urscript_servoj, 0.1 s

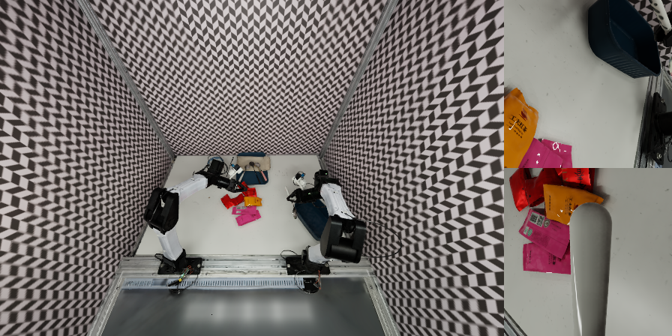R joints -13 84 63 -65 -46 -23, 278 -240 164, 19 68 -70, 28 -73 -63, 11. L joints -23 108 77 -26 58 -4, 340 5 165, -8 -90 -44, -58 -31 76, 66. Camera -112 -53 899, 63 1 -78, 0 -100 -1
servoj([-0.2208, 1.4643, 1.1010, -1.1285, -0.7972, -0.4025]) # right
rq_move(224) # right
servoj([-0.3957, 1.8804, 1.3461, -0.4561, 1.0196, -0.0632]) # left
rq_move(71) # left

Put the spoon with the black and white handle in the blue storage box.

servoj([-0.2950, 1.4766, 1.1561, -1.2896, -0.6642, -0.5862]) # right
rq_move(255) # right
servoj([-0.4316, 1.9488, 1.4656, -0.7015, 0.9287, 0.1557]) # left
rq_move(69) # left
